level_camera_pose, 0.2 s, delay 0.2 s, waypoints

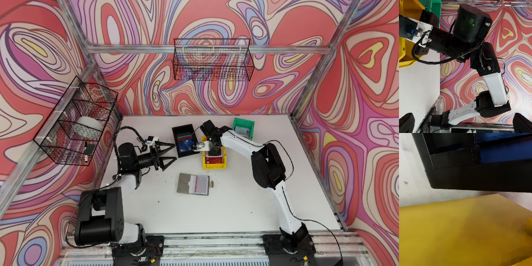R 70 844 582, -6 93 37, -5 -37 93, 0. L -114 666 443, 94 4 35, 3 -100 3, 90. Camera 878, 0 77 64, 100 0 0
R517711396494593537495463593000 L471667361594504535503400503090

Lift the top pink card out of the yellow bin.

R518710394494594533494467594000 L472667361594504535504400503091
